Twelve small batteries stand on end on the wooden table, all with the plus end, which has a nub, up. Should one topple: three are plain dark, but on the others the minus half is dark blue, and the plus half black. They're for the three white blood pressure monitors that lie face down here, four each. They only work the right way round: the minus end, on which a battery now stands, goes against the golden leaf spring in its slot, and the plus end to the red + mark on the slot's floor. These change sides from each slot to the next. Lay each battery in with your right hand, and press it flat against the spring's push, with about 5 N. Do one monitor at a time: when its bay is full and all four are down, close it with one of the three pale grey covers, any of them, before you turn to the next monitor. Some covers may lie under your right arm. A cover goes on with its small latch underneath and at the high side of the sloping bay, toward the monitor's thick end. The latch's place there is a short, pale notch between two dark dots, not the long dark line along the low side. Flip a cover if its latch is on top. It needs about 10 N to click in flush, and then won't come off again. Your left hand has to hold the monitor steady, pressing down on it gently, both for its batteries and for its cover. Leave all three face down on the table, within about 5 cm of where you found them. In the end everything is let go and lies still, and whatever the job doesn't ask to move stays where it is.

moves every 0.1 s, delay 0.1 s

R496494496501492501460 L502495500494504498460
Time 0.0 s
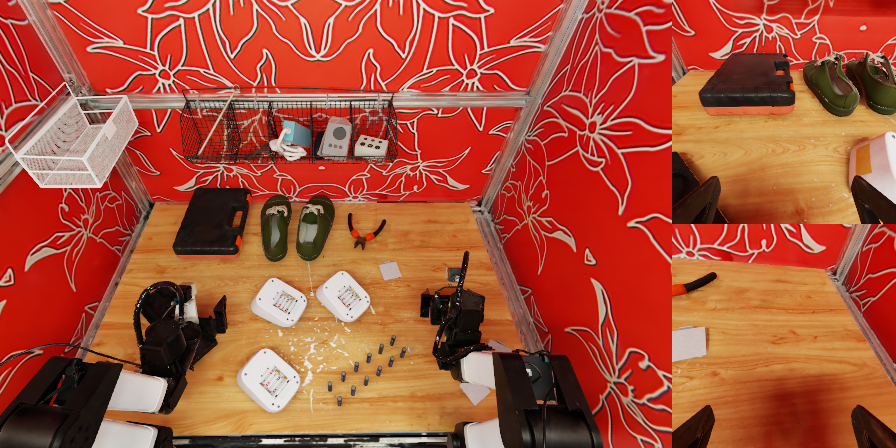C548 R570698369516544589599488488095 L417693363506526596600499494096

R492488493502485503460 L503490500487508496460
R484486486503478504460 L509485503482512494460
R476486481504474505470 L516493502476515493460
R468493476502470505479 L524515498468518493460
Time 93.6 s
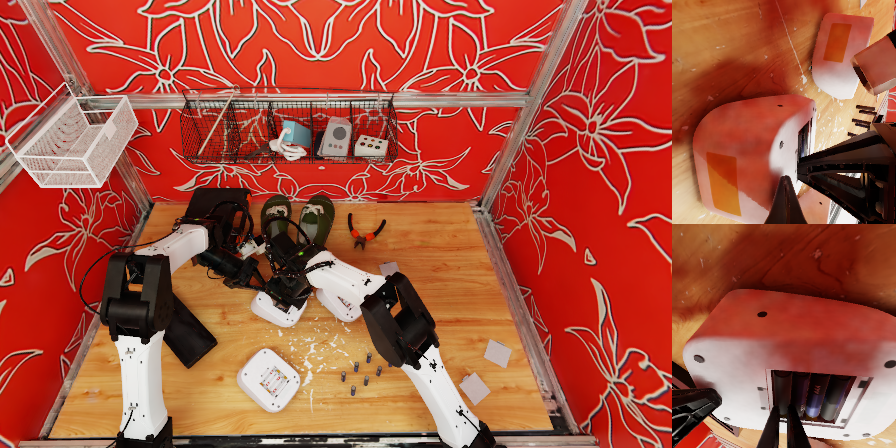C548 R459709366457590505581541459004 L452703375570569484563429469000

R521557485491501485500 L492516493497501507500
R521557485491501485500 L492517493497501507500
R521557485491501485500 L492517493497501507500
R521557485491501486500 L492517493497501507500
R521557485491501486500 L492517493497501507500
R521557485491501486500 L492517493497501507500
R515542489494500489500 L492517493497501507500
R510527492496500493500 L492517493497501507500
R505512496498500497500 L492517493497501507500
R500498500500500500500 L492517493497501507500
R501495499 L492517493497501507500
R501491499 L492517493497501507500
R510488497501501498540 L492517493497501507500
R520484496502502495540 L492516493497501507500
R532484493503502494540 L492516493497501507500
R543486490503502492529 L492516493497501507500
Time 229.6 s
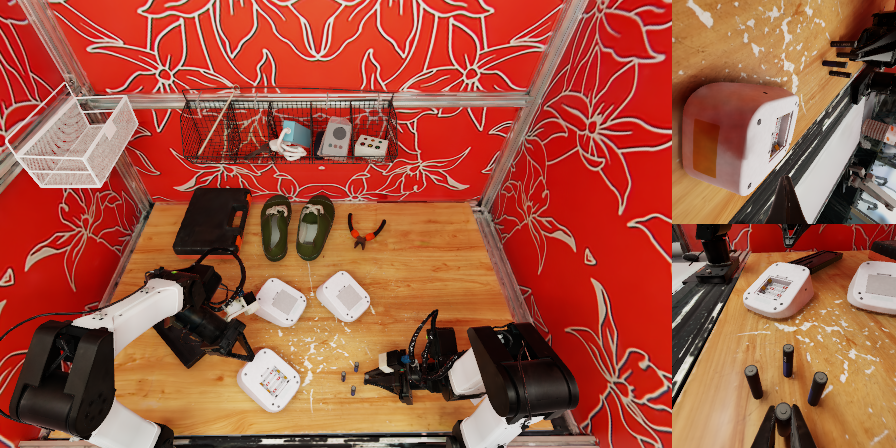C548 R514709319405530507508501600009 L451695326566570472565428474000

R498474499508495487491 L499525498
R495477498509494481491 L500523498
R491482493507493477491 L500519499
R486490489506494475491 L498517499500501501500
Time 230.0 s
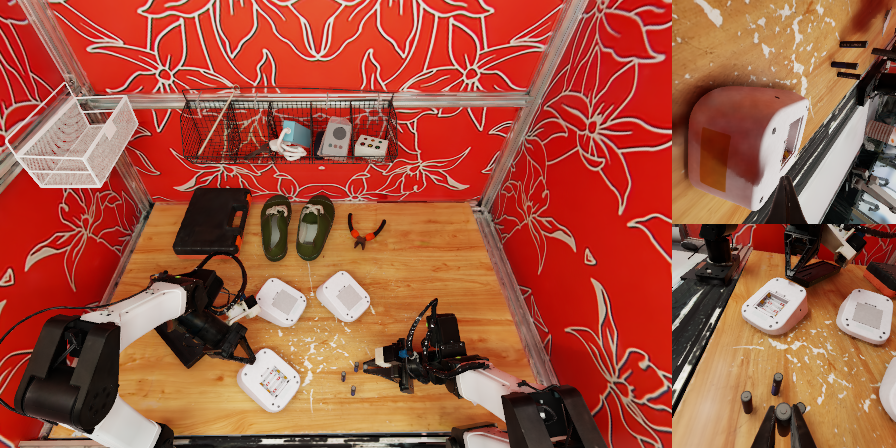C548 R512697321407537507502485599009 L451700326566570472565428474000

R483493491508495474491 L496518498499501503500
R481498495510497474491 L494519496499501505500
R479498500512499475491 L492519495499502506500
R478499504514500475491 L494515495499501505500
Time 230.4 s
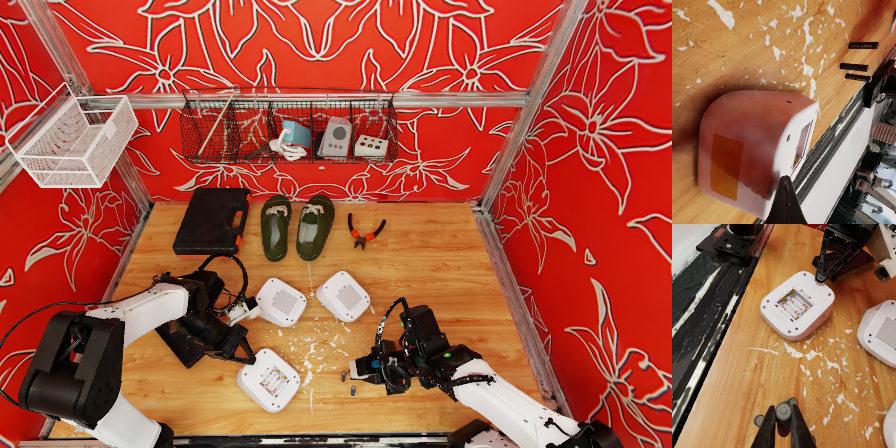C548 R504694315417556501485477596009 L451703326564571472566430473000

R477499507515500476491 L496513496499501503500
R476500509516500477491 L496512496499501503500
R476501509517500477491 L496512496499501503500
R476501509519500478491 L496512496499501503500
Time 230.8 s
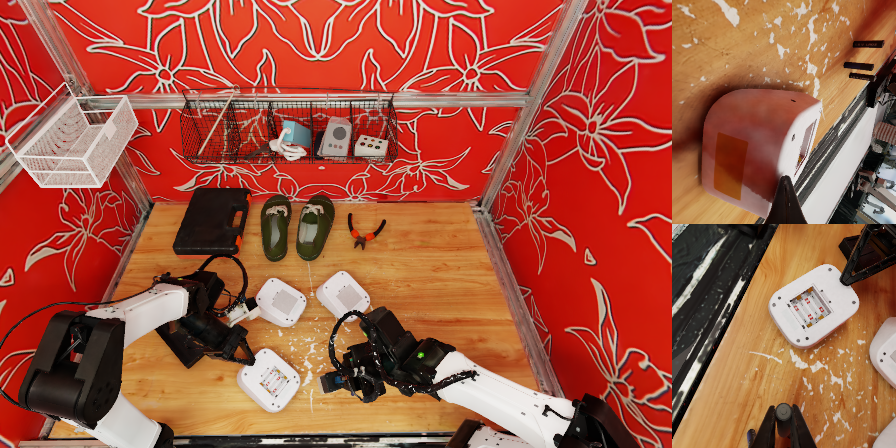C548 R494694312432573503471470591009 L450703326564572472567431473000

R475500510519500478491 L496512496499501503500
R475499511520499479491 L496512496499501503500
R475499510520499479491 L496511497499501503500
R475499509520498479491 L495511497499501503500
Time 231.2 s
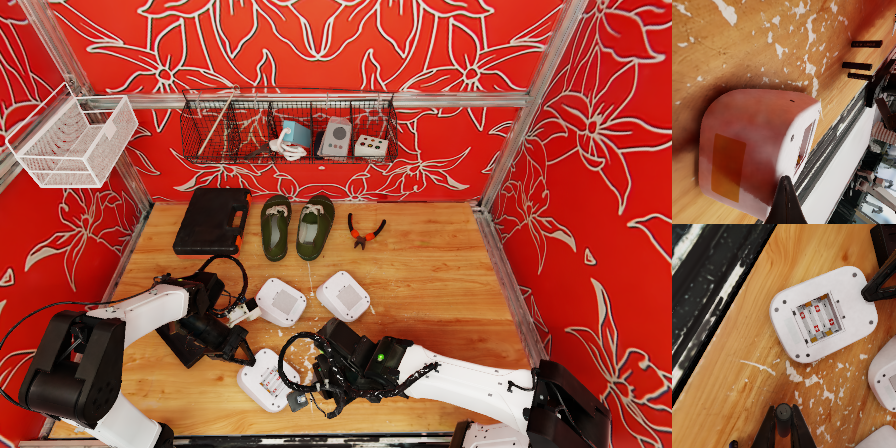C548 R484696311449585510457464583009 L451703326565571472566430473000

R475500508520497479491 L495510497500501504500
R475500508520497479491 L495510498500502504500
R477501507520496479491 L494510498500502505500
R478503507520495479491 L494510498500502505500
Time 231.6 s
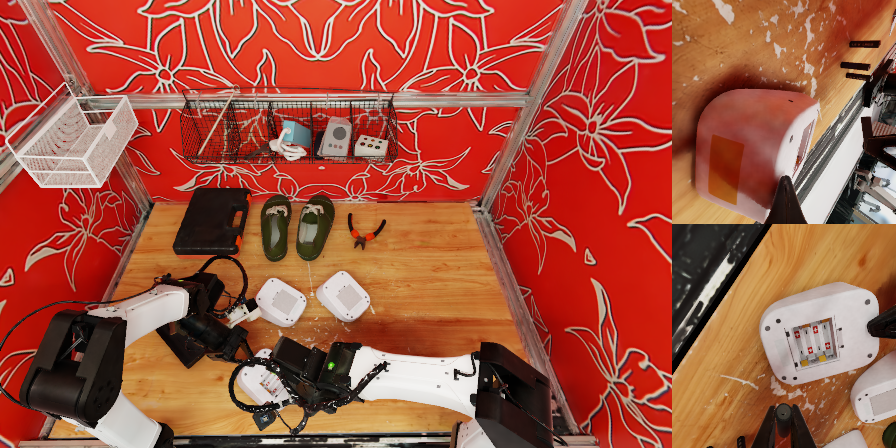C548 R474698311466592521444462574009 L451703326565570472565429474000

R480504507519495479491 L494510498500501505500
R489502508515496484491 L494510498500501505500
R494504508515496484491 L494510498500501505500
R499505508515495484491 L494510498500501505500
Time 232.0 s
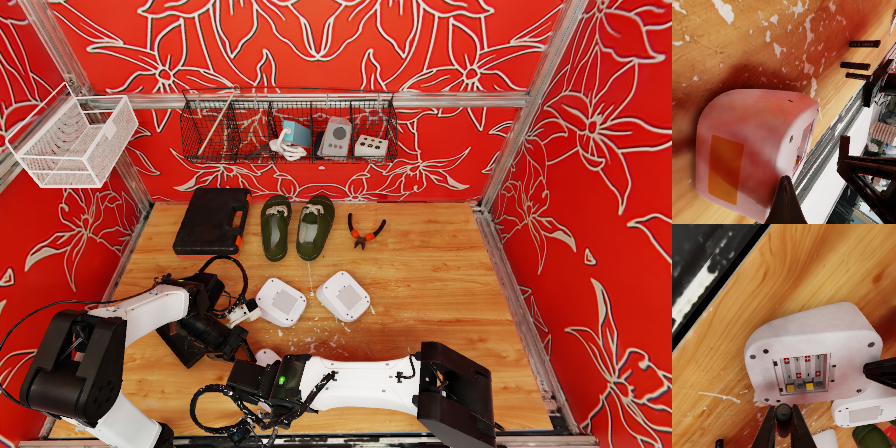C548 R466702310481593532433464565009 L451703326565570472565429474000

R496505507514495485491 L494510498500502505500
R497506506511496490491 L494510498500502505500
R499503508508497494491 L494510498500501505500
R499501509507498497491 L494510498500501505500
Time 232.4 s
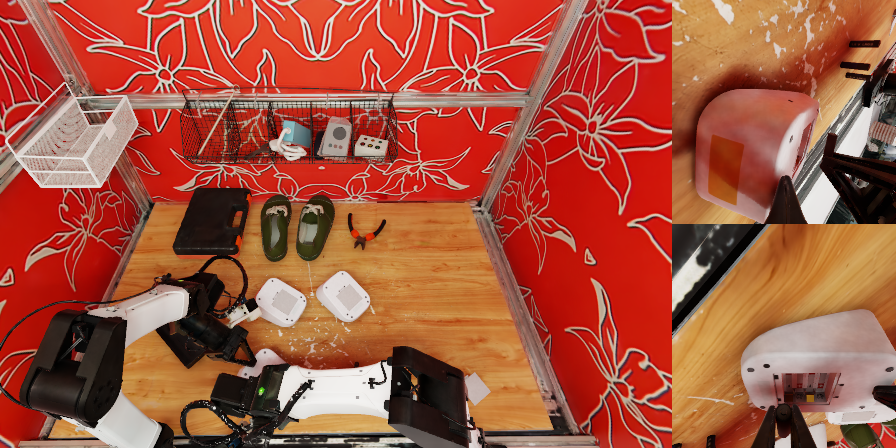C548 R465706311490592539427467560009 L451703326565570472565429474000

R498502508506498497491 L494510498500501505500
R497505508505499497491 L494510498500501505500
R497506507505499498491 L494510498500501505500
R496504507504499499491 L494510498500501505500
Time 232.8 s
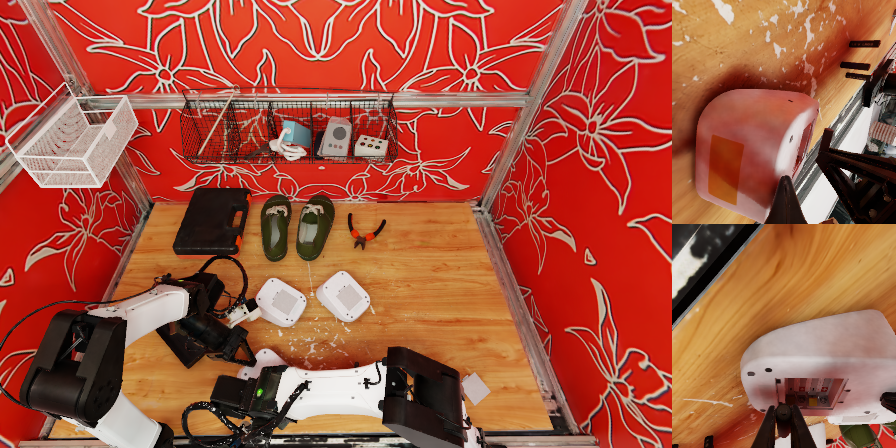C548 R465708311492591540426468559009 L451703326565570472565429474000

R496500507505499500491 L494510498500501505500
R497499507504499499491 L494510498500501505500
R499499506504499498491 L494510498500501505500
R500499506504499498491 L494510498500501505500
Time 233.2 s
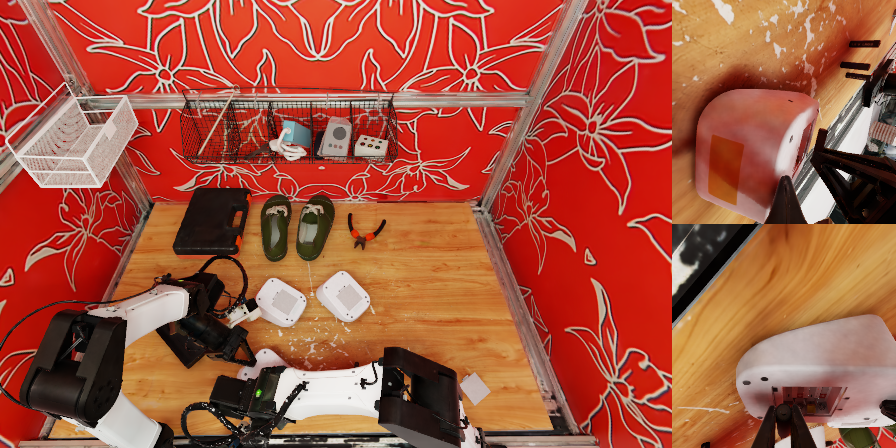C548 R464709311491591540426467559009 L451703326565570472565429474000

R499498506504499499491 L494510498500501505500
R499498506504499499491 L494510498500501505500
R499498505504499499491 L494510498500501505500
R499498504503499499491 L494510498500501505500
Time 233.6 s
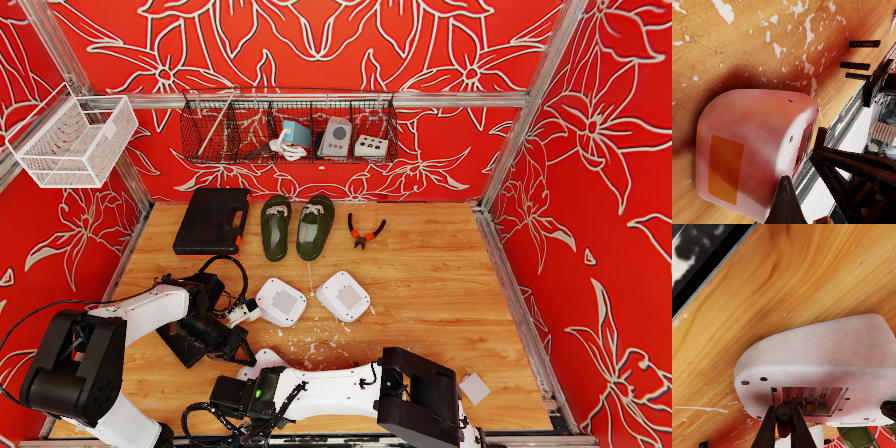C548 R464709312492591541426467558009 L451703326565570472565429474000

R499498503 L494510498500501505500
R498498502 L494510498500501505500
R498498501 L494510498500501505500
R499498500 L494510498500501505500
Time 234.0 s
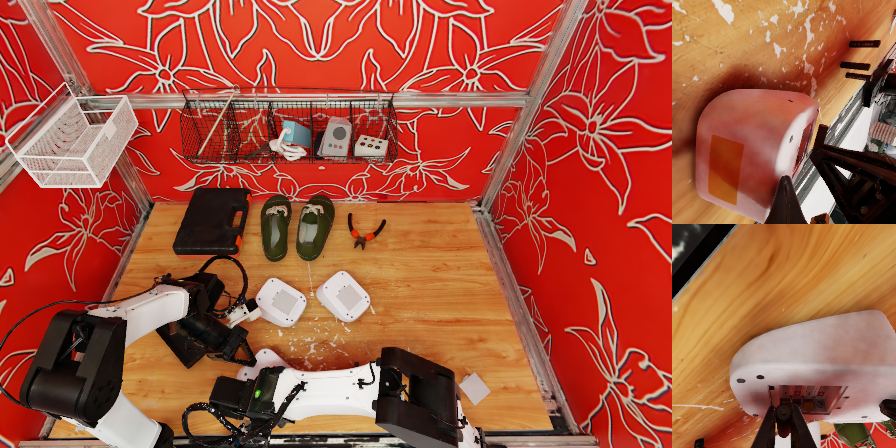C548 R464709313492590543425466557009 L451703326565570472565429474000

L494510498500501505500
L494510498500501505500
L494510498500501505500
R499502501500500501491 L494510498500501505500
R499504502501500502491 L494510498500501505500
R498506502 L494510498500501505500
R499508501 L494510498500501505500
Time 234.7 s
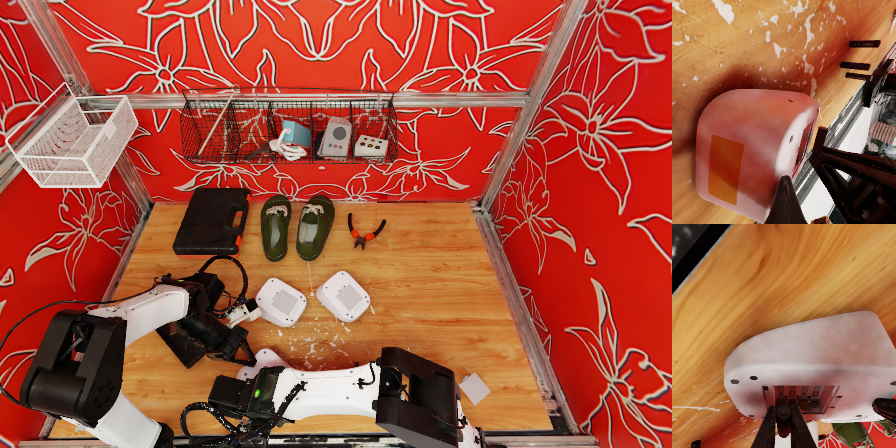C548 R463708313491589544425464556009 L451703326565570472565429474000

R503508500 L494510498500501505500
R505509499 L494510498500501505500
R506508499 L494510498500501505500
R506508499 L494510498500501505500
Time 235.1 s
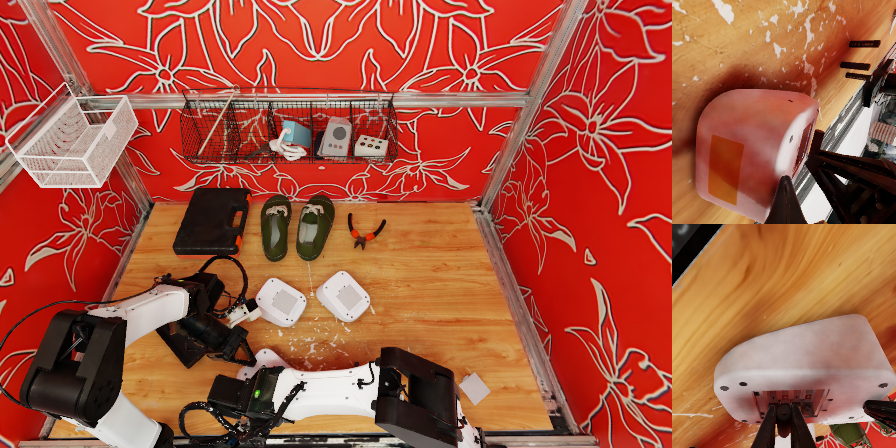C548 R462708314489589544426463556009 L451703326565570472565429474000

R506508500 L494510498500501505500
R506508499 L494510498500501505500
R506507499 L494510498500502505500
R504504499 L494510498500501505500
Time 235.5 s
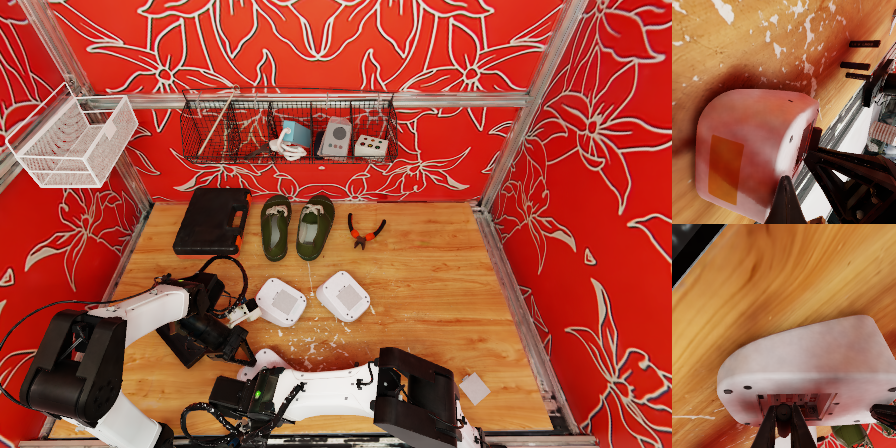C548 R463710314490589544426464556009 L451703326565570472565429474000

L494510498500501505500
L494510498500501505500
L494510498500501505500
L494510498500501505500
L494510498500501505500
R500499500500500500514 L494510498500501505500
R500499500500500500512 L494510498500501505500
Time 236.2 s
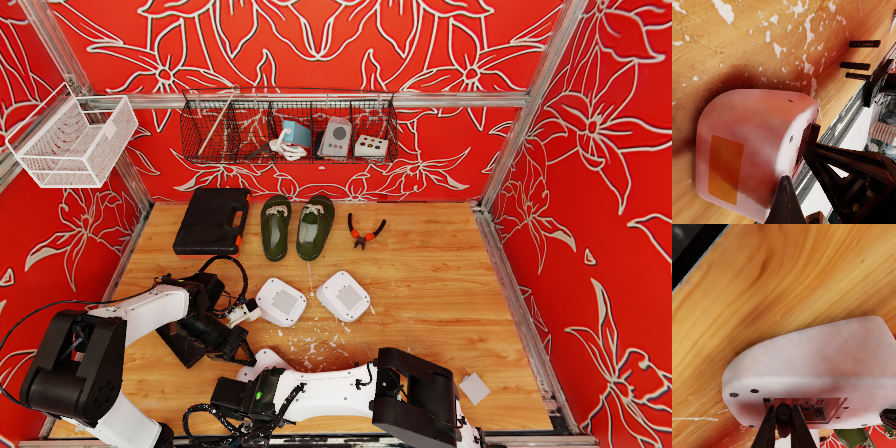C548 R463710313491589544425464556009 L451703326565570472565429474000

R500499500500500500510 L494510498500502505500
L494510498500501505500
L494510498500501505500
L494510498500501505500
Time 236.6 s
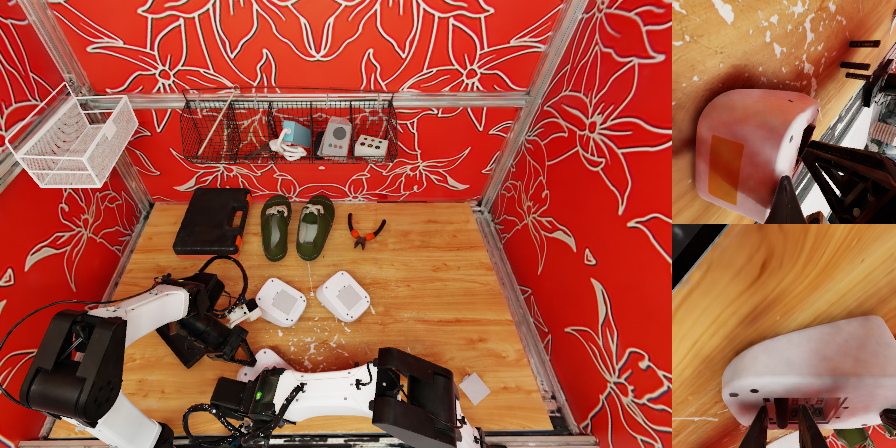C548 R463710313491589544425464556020 L451703326565570472565429474000

R505493504499499503500 L494510498500501505500
R511487507497498505500 L494510498500501505500
R514486509496497507500 L494510498500501505500
R511485510495497507500 L494510498500501505500
R502484508496497509500 L494510498500501505500
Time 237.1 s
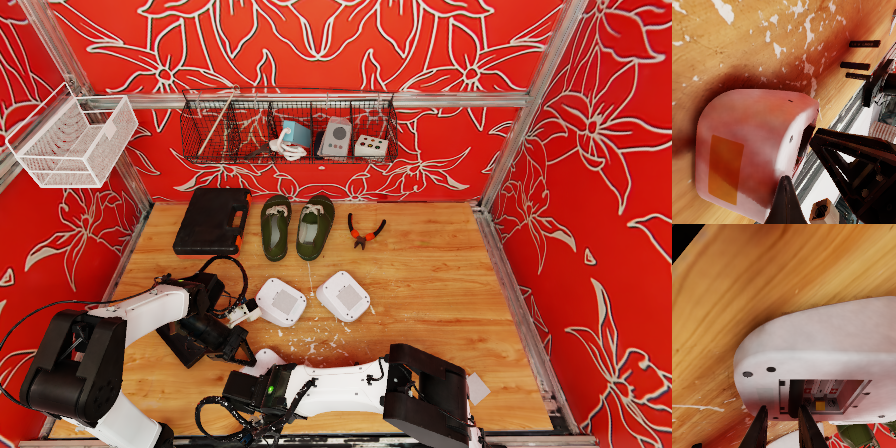C548 R468710316490590543425465556020 L451703326565570472565429474000

R495487502496496508500 L494510498500501505500
R493493500497497506479 L494510498500501505500
R492497499497498504479 L494510498500501505500
R493498499498499504493 L494510498500501505500
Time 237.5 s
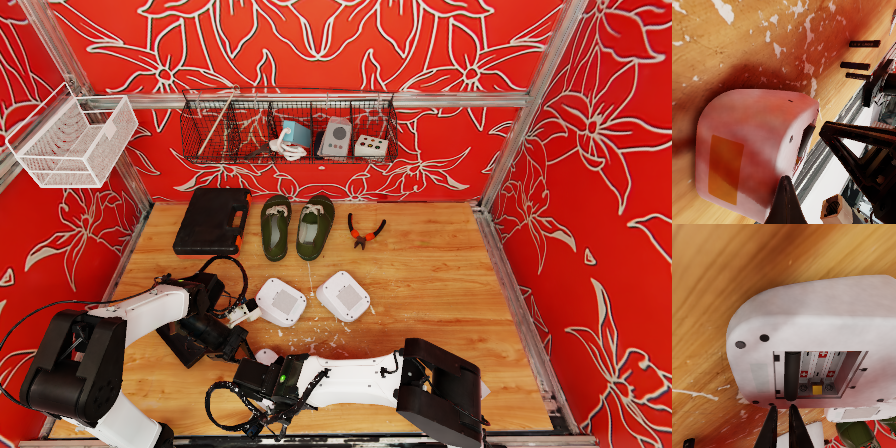C548 R469708318486590541425463555003 L451703326565570472565429474000

R493500499498499503500 L494510498500501505500
R493502500498500502500 L494510498500501505500
R494502500 L494510498500501505500
R494502500 L494510498500501505500
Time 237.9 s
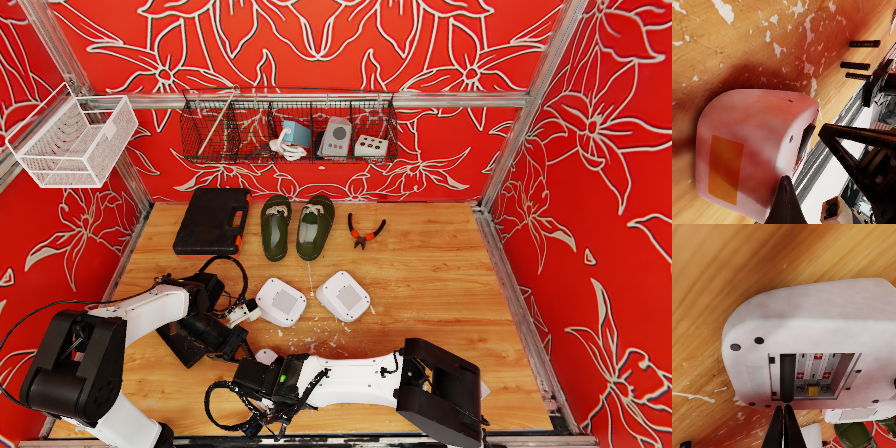C548 R469709318486590541425463555000 L451703326565570472565429474000

R494500500498500502500 L494510498500501505500
R493499500498500502500 L494510498500501505500
R493499500498500502500 L494510498500501505500
R493499500498500503500 L494510498500501505500
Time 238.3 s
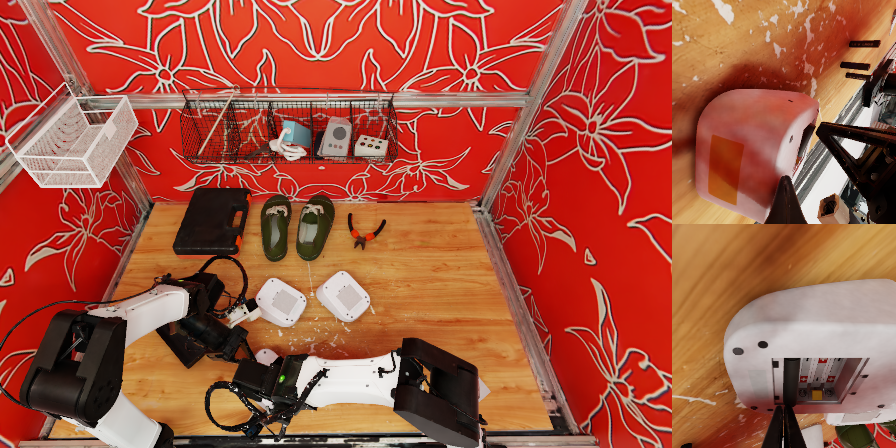C548 R469709318486590541425463555000 L451703326565570472565429474000

R494498499498500502500 L494510498500501505500
R495498499 L494510498500501505500
R496498500 L494510498500501505500
L494510498500501505500
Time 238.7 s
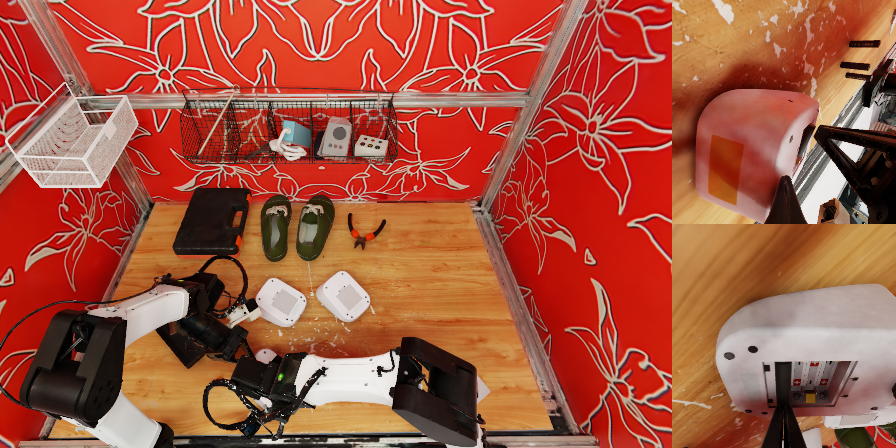C548 R467709318485590540425463555000 L451703326565570472565429474000

L494510498500501505500
L494510498500501505500
L494510498500501505500
L494510498500501505500
R501503501 L494510498500501505500
R501506502500500499500 L494510498500501505500
R502512500498500498500 L494510498500501505500
R502516499497500497500 L494510498500501505500
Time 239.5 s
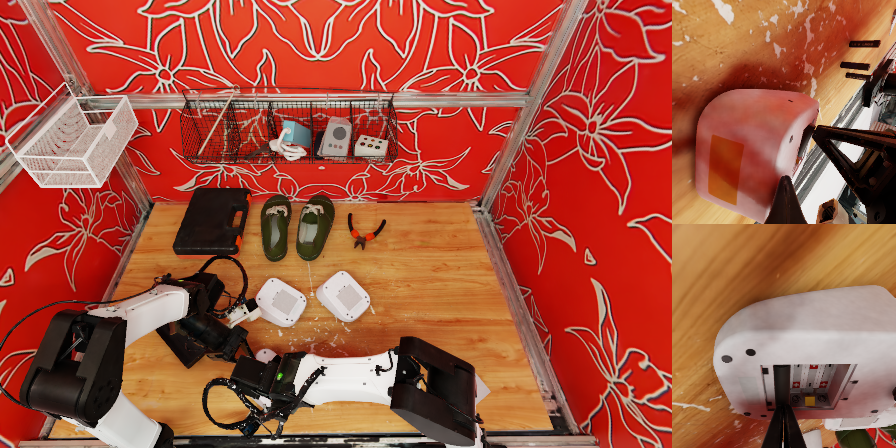C548 R467710318485591539425464556000 L451703326565570472565429474000

R502518497497500497500 L494510498500501505500
R503521497496500496500 L494510498500501505500
R504524496496500496500 L494510498500501505500
R504527495495499496500 L494510498500501505500
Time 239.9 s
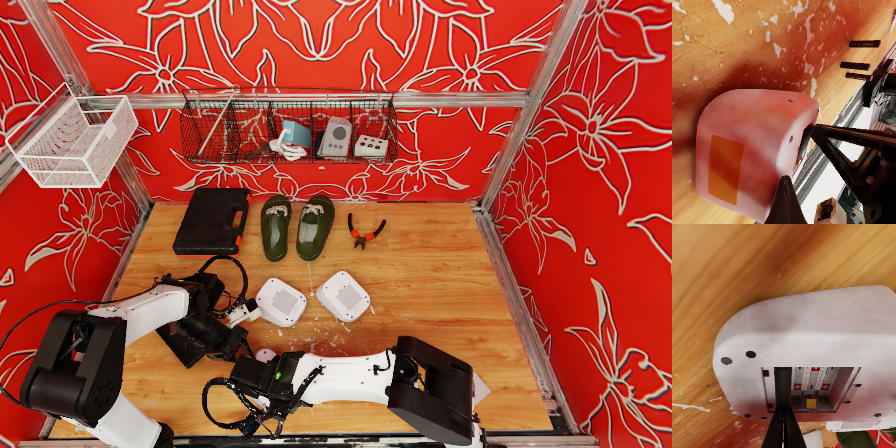C548 R467710318486591539425465556000 L451703326565570472565429474000

R505529494495499496500 L494510498500501505500
R506531494494499496500 L494510498500501505500
R506533493493499496500 L494510498500501505500
R508529493494499495500 L494510498500501505500
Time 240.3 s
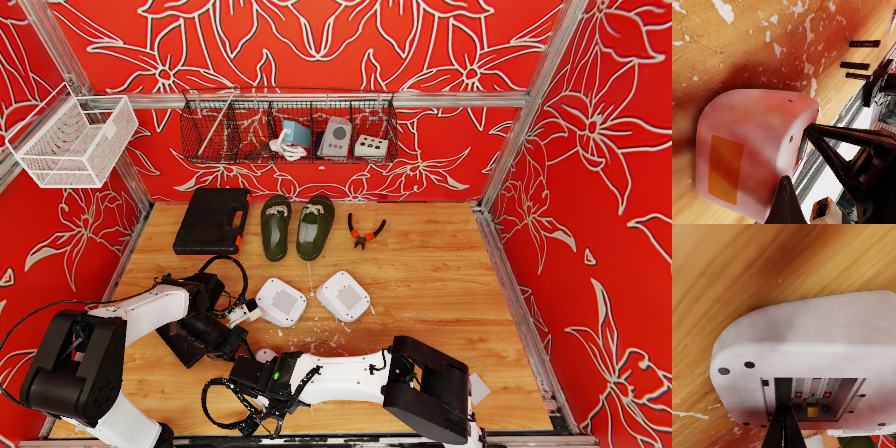C548 R467711318486591538425465556000 L451703326565570472565429474000

R508529493494499496500 L494510498500501505500
R508529493494500496500 L494510498500501505500
R508529493494500496500 L494510498500501505500
R508529493494500496500 L494510498500501505500
R508529493494499495500 L494510498500501505500
R508529493494499495500 L494510498500501505500
R508529493494499496500 L494510498500501505500
R505512497497500498500 L494510498500501505500
R501496500500500500500 L494510498500501505500
R502492499 L494510498500501505500
R503488499 L494510498500501505500
R503482499496503506526 L494510498500501505500
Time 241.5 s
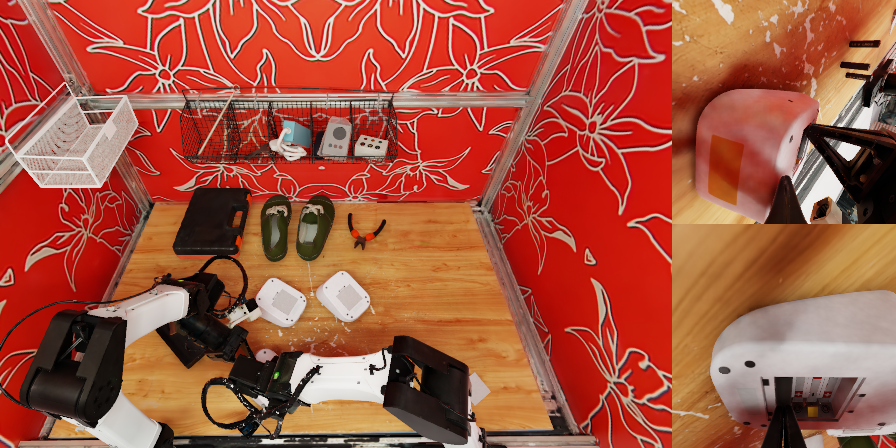C548 R467711318487592538425466556000 L451703326565570472565429474000

R503476499493506513526 L494510498500501505500
R507470500490509519518 L494510498500501505500
R514469498488510522500 L494510498500502505500
R516473498487511523500 L494510498500501505500
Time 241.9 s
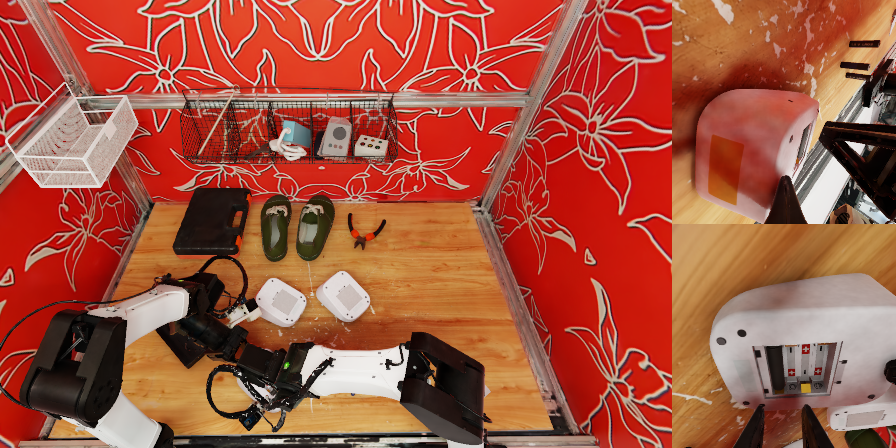C548 R469706319480592533431463562025 L451703326565570472565429474000

R516477498486511524500 L494510498500501505500
R516481498486510525500 L494510498500501505500
R516483498486510525500 L494510498500501505500
R515484498486510526500 L494510498500501505500
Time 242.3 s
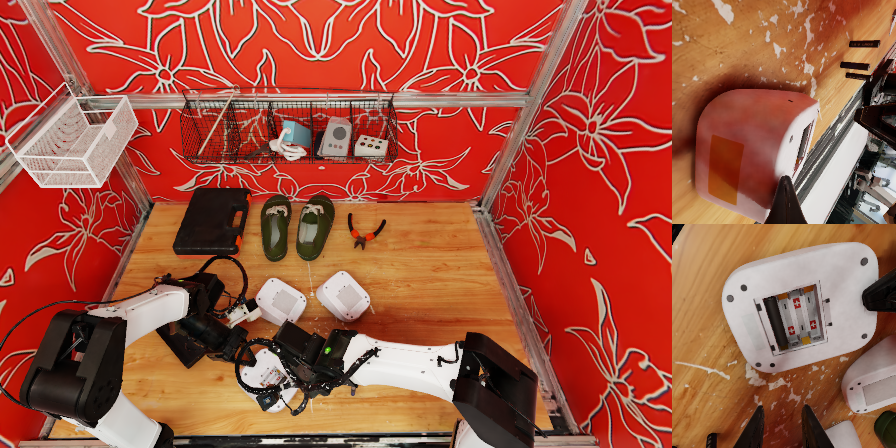C548 R477701321466591525448460575025 L451703326565570472565429474000

R513483499487509527500 L494510498500501505500
R513484499487509527500 L494510498500502505500
R513484499487509527500 L494510498500501505500
R513484499487508528500 L494510498500501505500
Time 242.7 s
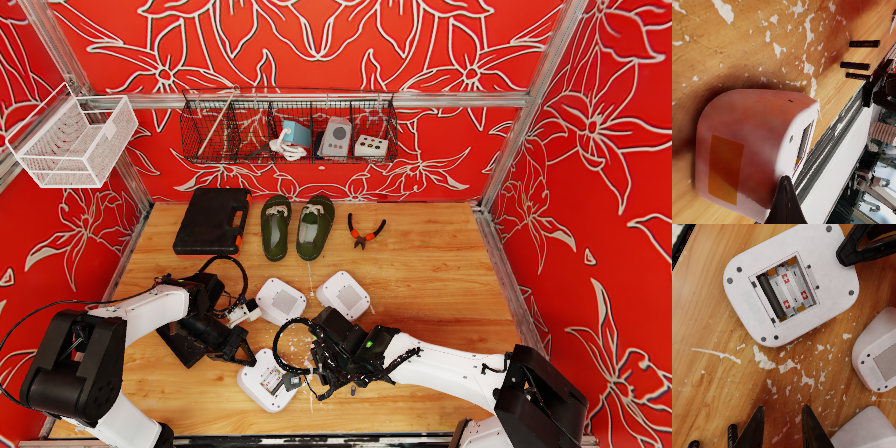C548 R486699323450585519466461586025 L451703326565570472565429474000

R513484498487508528500 L494510498500501505500
R513485498488507528500 L494510498500501505500
R513484498488507528500 L494510498500502505500
R513484498488507528500 L494510498500501505500
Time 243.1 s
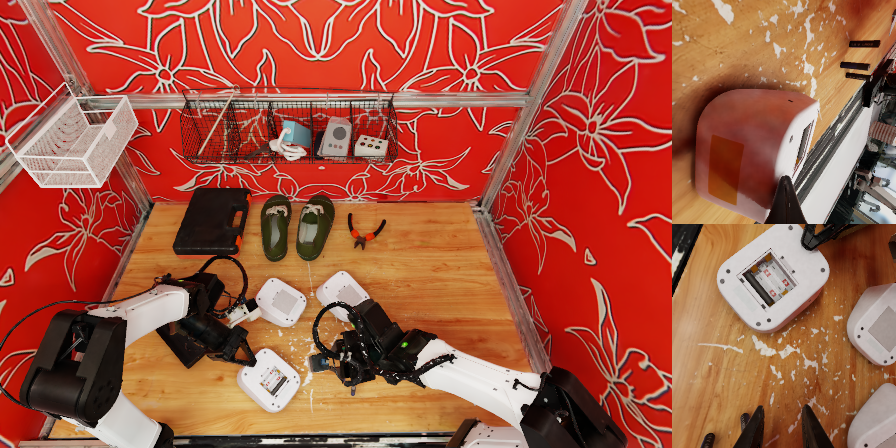C548 R493698324437576516484466593025 L451703326565570472565429474000

R514484499488507528500 L494510498500501505500
R514485498489506528500 L494510498500501505500
R514485498489506528500 L494510498500501505500
R514487497490505528500 L494510498500501505500
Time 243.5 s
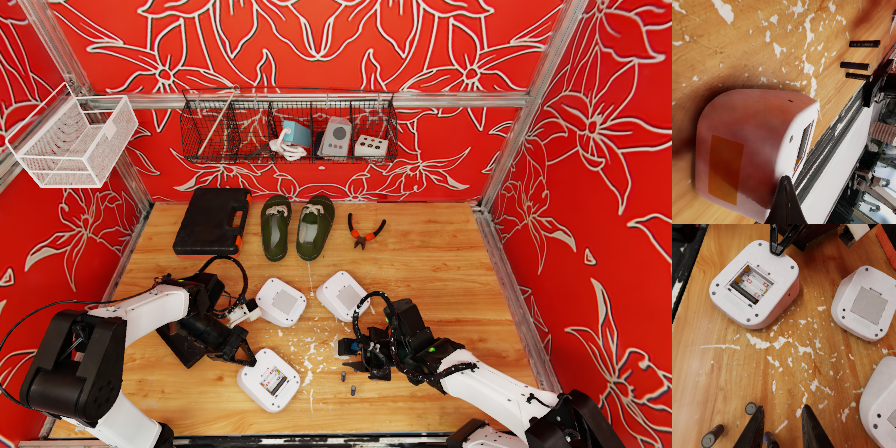C548 R503697327422561517506479598025 L451703326565570472565429474000

R514488498491505528500 L494510498500501505500
R507488496495501522500 L494510498500502505500
R502493496495501521500 L494510498500501505500
R499497496495502521500 L494510498500501505500
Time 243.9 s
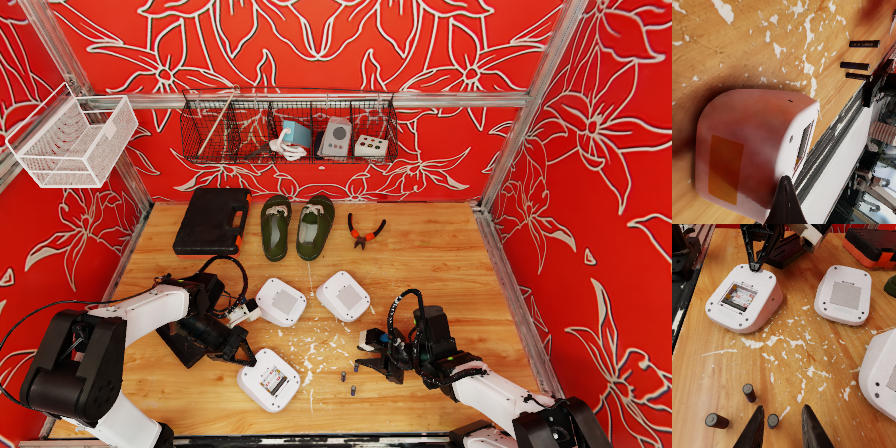C548 R509698328413545520519492598025 L451703326565570472565429474000

R499499495495502518500 L494510498500501505500
R498496497499501513500 L494510498500501505500
R495489501505499510500 L494510498500501505500
R496493500506498507500 L494510498500502505500
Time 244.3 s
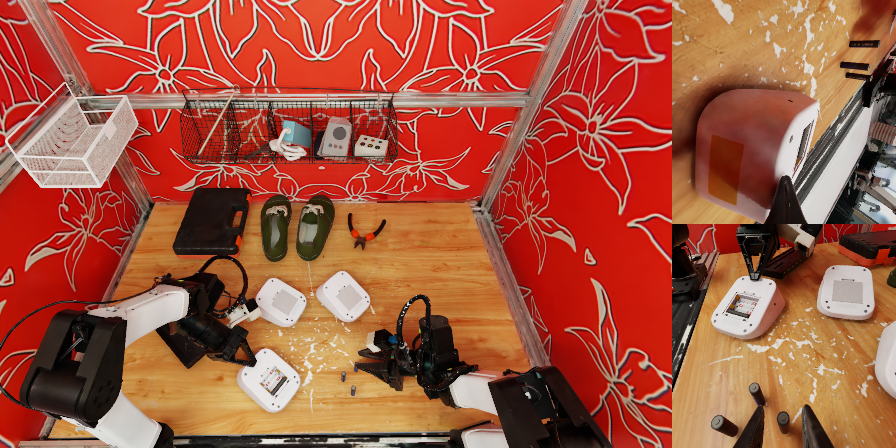C548 R510702327409537520523504597025 L451703326565570472565429474000

R498499497504498505500 L494510498500502505500
R498499496503498504500 L494510498500501505500
R498500496503498503500 L494510498500501505500
R499501496503498503500 L494510498500501505500
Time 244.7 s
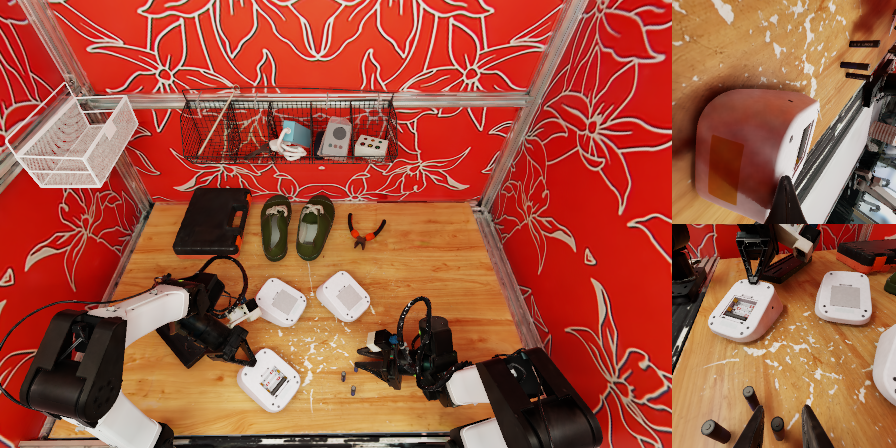C548 R509702328408533521523502597025 L451703326565570472565429474000

R499501495502498503500 L494510498500501505500
R499499494502498503500 L494510498500501505500
R499495494503498503500 L494510498500501505500
R499494494503499503500 L494510498500501505500
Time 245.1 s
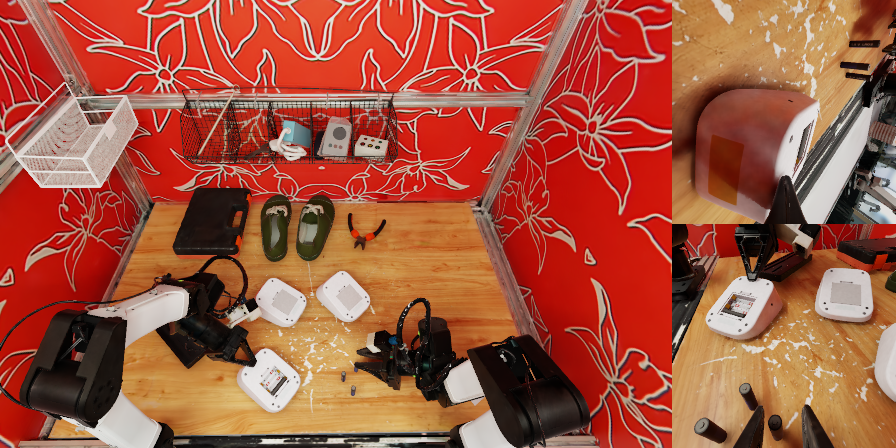C548 R509704328408533521522502597025 L451703326565570472565429474000

R499495493502499502500 L494510498500501505500
R499496493 L494510498500501505500
R499496496 L494510498500501505500
R499495498 L494510498500501505500
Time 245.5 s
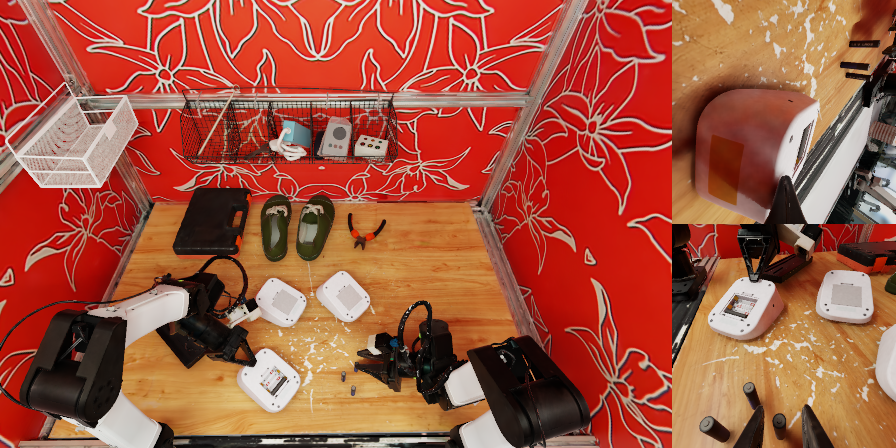C548 R509704327407532521522501597025 L451703326565570472565429474000

R499497499 L494510498500501505500
R499498499 L494510498500501505500
L494510498500501505500
L494510498500501505500
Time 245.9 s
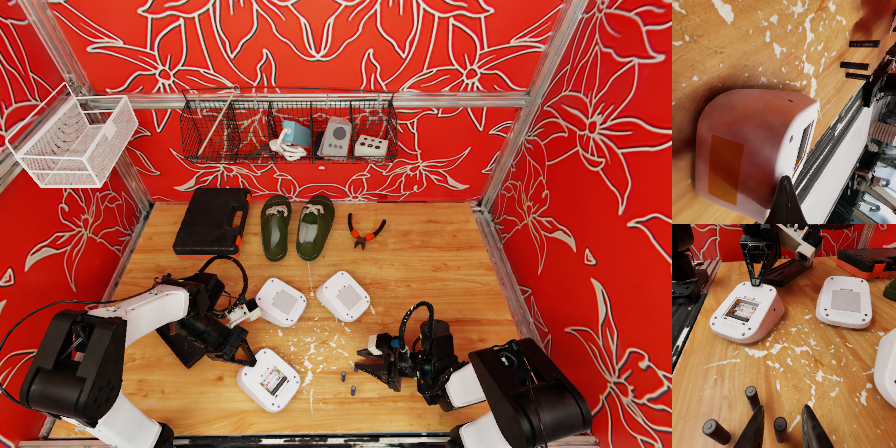C548 R509703327407530521522500598025 L451703326565570472565429474000

L494510498500501505500
L494510498500501505500
L494510498500501505500
R500507499 L494510498500501505500
R499512499 L494510498500501505500
R499515499 L494510498500501505500
R499512500 L494510498500501505500
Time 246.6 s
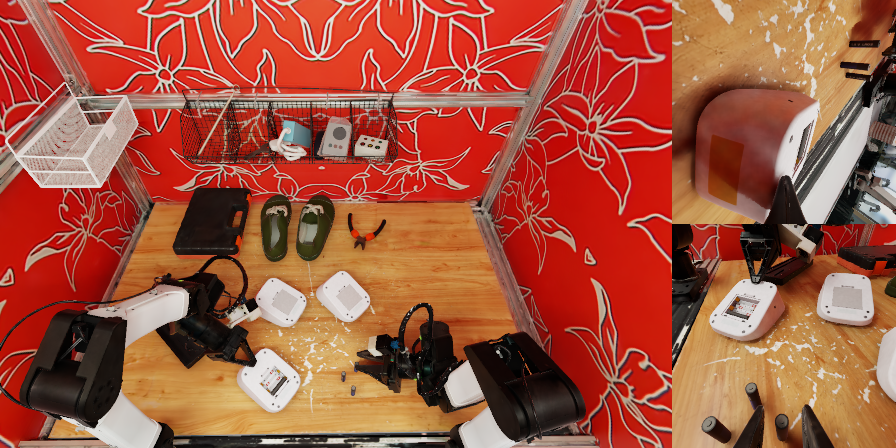C548 R509705327407531521522502598025 L451703326565570472565429474000

R498507502 L494510498500501505500
R498506503503500501500 L494510498500501505500
R498506502 L494510498500501505500
R499506502 L494510498500501505500
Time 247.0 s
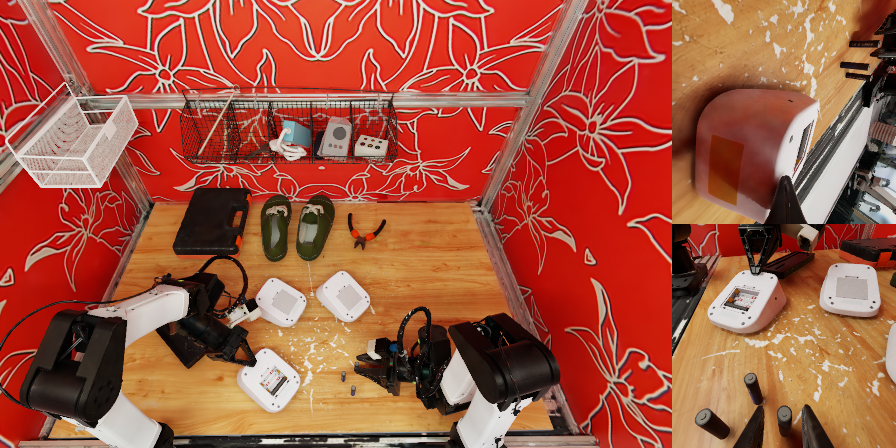C548 R509708326407531520522503597025 L451703326565570472565429474000

R499506502 L494510498500501505500
R499504502 L494510498500501505500
R499503501 L494510498500501505500
L494510498500501505500
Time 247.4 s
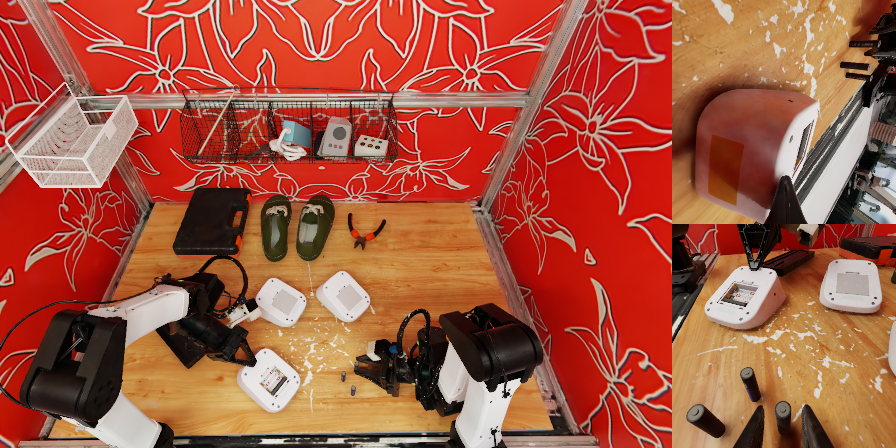C548 R509710327407530521522502597025 L451703326565570472565429474000

L494510498500501505500
R499503499 L494510498500501505500
R500503499 L494510498500501505500
R500503499 L494510498500501505500
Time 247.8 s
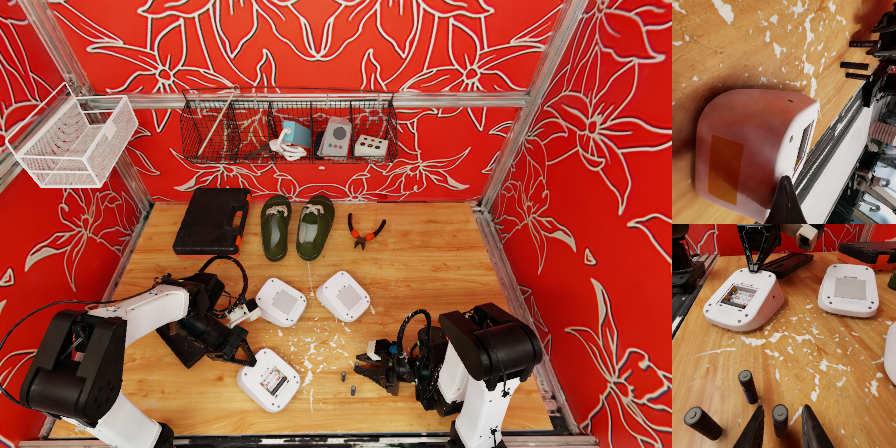C548 R509710327407530521522500598025 L451703326565570472565429474000

L494510498500501505500
L494510498500501505500
L494510498500501505500
L494510498500501505500
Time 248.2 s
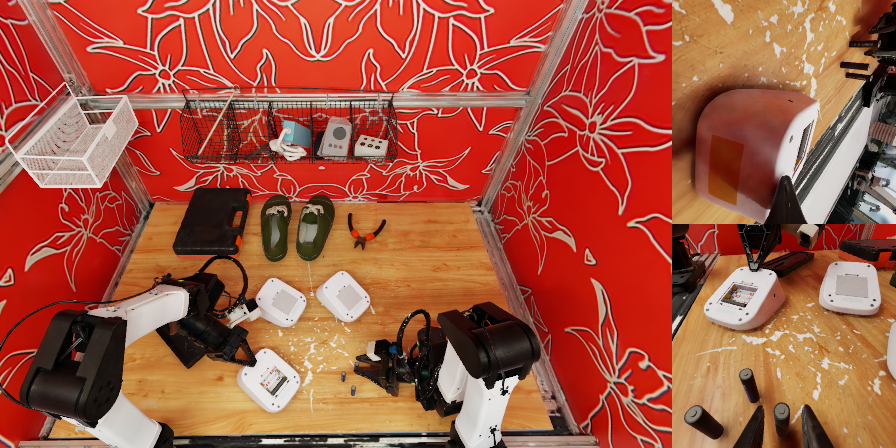C548 R509710327407530521522501598025 L451703326565570472565429474000

L494510498500501505500
R500500500500500500475 L494510498500501505500
R500500500500500500475 L494510498500501505500
R500500500500500499490 L494510498500501505500
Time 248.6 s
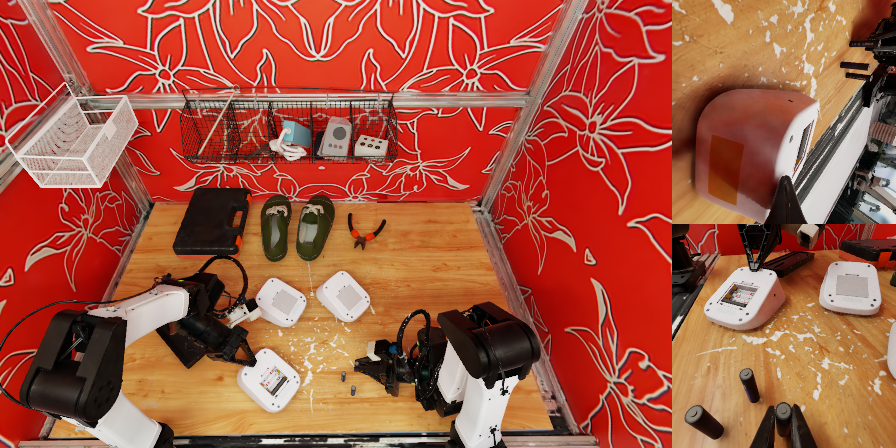C548 R509710327407530521522501598009 L451703326565570472565429474000

R500501501500500499491 L494510498500501505500
R500500501500500499492 L494510498500501505500
R500500501500500500491 L494510498500501505500
R500490501 L494510498500501505500
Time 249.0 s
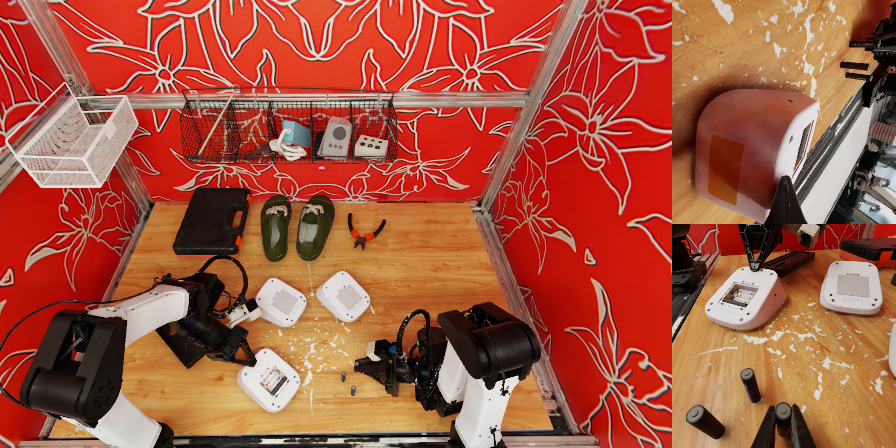C548 R509710326407530520522502598009 L451703326565570472565429474000

R500480501 L494510498500502505500
R500476501494505498491 L494510498500501505500
R500480501487510497491 L494510498500501505500
R499489499477514495491 L494510498500501505500
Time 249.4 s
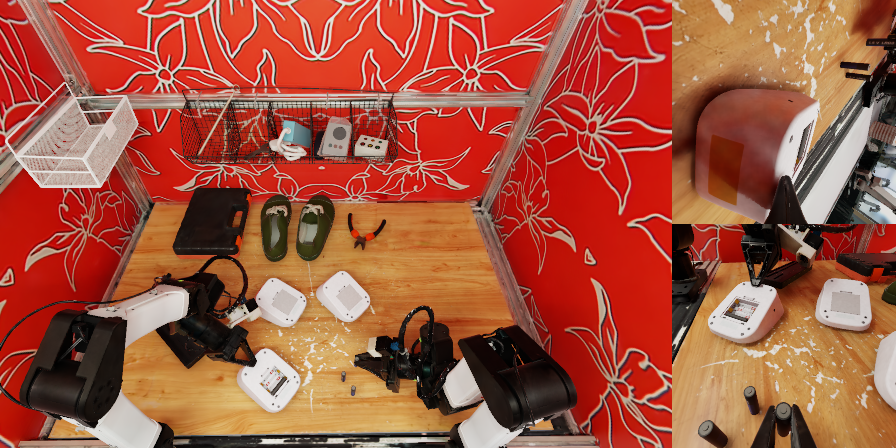C548 R508702327407528522523498597009 L451703326565570472565429474000

R499494500470518494491 L494510498500501505500
R496494501469520494491 L494510498500501505500
R495493502469521494491 L494510498500501505500
R492497502468522493491 L494510498500501505500
